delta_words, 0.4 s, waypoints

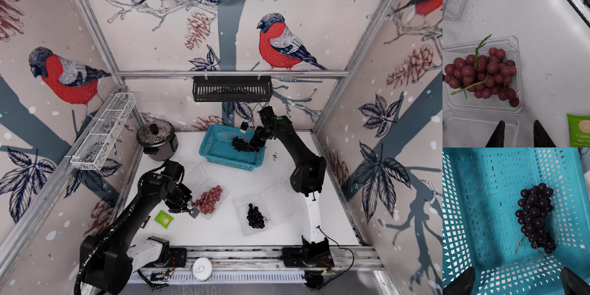R 165 721 635, -35 88 33, 46 -14 88, 84. L -146 751 309, 33 94 7, -63 27 -73, 26. Camera 880, 0 77 64, 100 0 0

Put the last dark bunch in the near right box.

R left 6 down 38 away 25 tipaway 3 tipleft 1 open 1 L up 1 away 1 tipaway 0 open 1
